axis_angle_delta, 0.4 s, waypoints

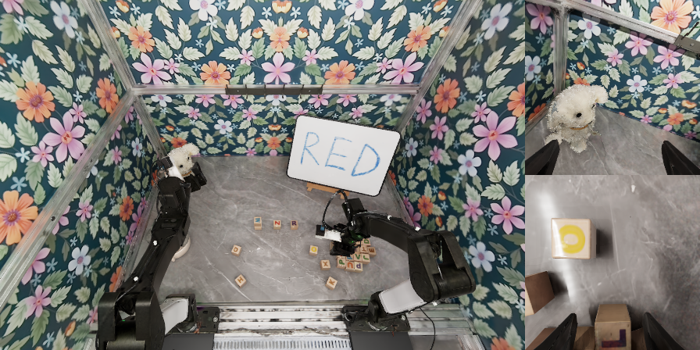R 242 -213 33, 6 32 -95, 98 -21 -1, 58. L 406 330 300, 98 14 -13, 17 -94 28, 93. Camera -122 63 907, 64 0 -77, -1 -100 0

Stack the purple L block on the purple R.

right position: 0.0 0.0 -0.2; rotation: -0.14 0.99 0.01 0.2; gripper: 5.4
left position: 0.0 0.0 0.0
